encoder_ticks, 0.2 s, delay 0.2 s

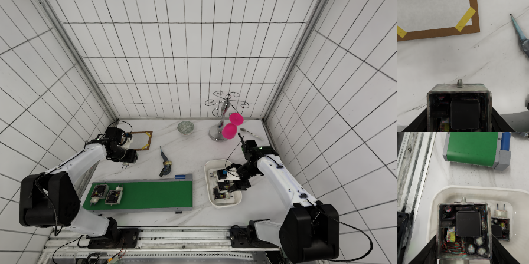R joints 5 78 58 -74 -32 -95, 193 -200 143, -10 52 -85, 99 17 -1, 59. L joints 2 93 64 -43 3 5, 352 310 99, 31 -4 -95, -8 -100 2, 59. Camera -54 -65 800, 65 0 -76, 0 -100 0
2103,2933,2707,1205,1684,963,59,2073,3102,2776,1555,2078,2109,59

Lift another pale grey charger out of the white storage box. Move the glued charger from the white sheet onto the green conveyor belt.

2103,2933,2707,1204,1684,962,45,2038,2945,2673,1532,2051,2045,45
